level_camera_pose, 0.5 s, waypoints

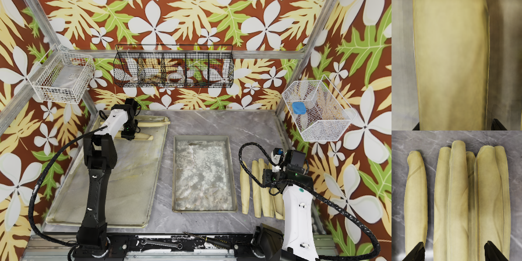R 308 739 346, 4 88 47, 99 1 -11, 52. L -360 855 658, -21 96 19, 6 -18 98, 58. Camera 881, 0 78 63, 100 0 0
R577685336504588547599501489052 L410714415479596519506482598058

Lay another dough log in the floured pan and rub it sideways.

R577685336504588547599501489050 L417695408478595523505477597059
